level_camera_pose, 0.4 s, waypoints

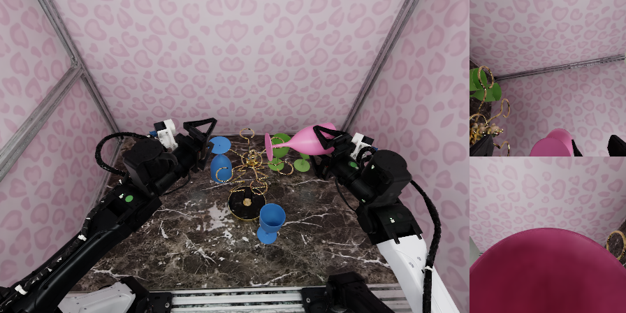R 212 436 413, -47 2 88, 7 100 1, 78. L -60 418 416, 60 0 80, 15 -98 -11, 93. Camera 858, 0 77 64, 100 0 0
R553609353453502588507600501078 L485605354560500580515402489093

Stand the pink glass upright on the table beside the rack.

R558617346433508574520598507065 L486612356569510572537410478094
